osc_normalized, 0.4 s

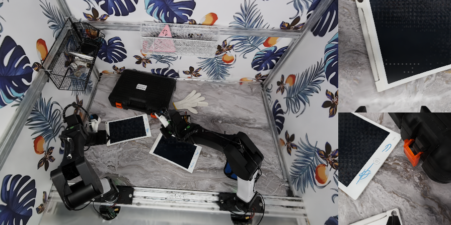R 345 88 88, 47 53 -71, 76 -65 1, 0. L 251 386 92, 38 -20 -90, 9 -96 25, 54. Camera -90 38 944, 52 2 -85, 6 -100 1

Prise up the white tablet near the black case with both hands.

[0.001, 0.040, -0.005, -0.007, 0.010, 0.018, 1.00, -0.004, 0.006, -0.003, -0.006, 0.016, 0.007, -0.15]
